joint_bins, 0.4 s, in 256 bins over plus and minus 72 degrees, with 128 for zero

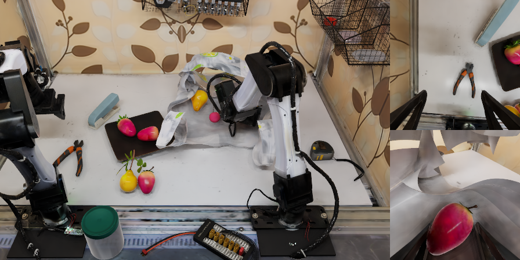R joints 21 117 53 18 45 33, 446 -250 18, 72 -46 -52, -52 -85 5, 72. L joints 20 72 60 -60 6 16, 252 381 151, 32 2 -95, 7 -100 0, 92. Camera -521 -55 756, 76 0 -65, 0 -100 0

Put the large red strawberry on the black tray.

128 128 128 128 129 128 185 128 128 128 128 128 128 255
